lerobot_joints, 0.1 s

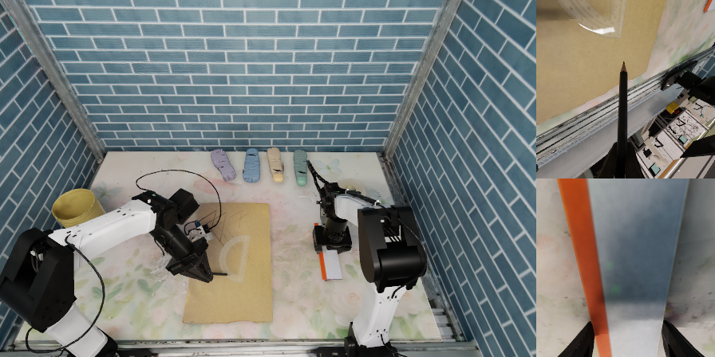R joints 6 105 63 -48 0 6, 304 -275 13, -2 0 -100, 0 -100 0, 58. L joints -31 94 66 -65 45 -25, 174 67 129, -40 -58 -71, 8 -80 60, 6. Camera -140 -72 862, 66 -2 -75, -2 -100 1
{"right_j1.pos": 5.9, "right_j2.pos": 105.0, "right_j3.pos": 62.6, "right_j4.pos": -47.7, "right_j5.pos": -0.1, "right_j6.pos": 5.6, "right_grip.pos": 62, "left_j1.pos": -30.7, "left_j2.pos": 94.3, "left_j3.pos": 66.2, "left_j4.pos": -65.5, "left_j5.pos": 44.9, "left_j6.pos": -25.1, "left_grip.pos": 7}

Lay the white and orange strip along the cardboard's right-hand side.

{"right_j1.pos": 10.2, "right_j2.pos": 102.1, "right_j3.pos": 68.5, "right_j4.pos": -56.7, "right_j5.pos": -0.1, "right_j6.pos": 10.5, "right_grip.pos": 57, "left_j1.pos": -30.7, "left_j2.pos": 94.3, "left_j3.pos": 66.2, "left_j4.pos": -65.4, "left_j5.pos": 44.9, "left_j6.pos": -25.1, "left_grip.pos": 0}
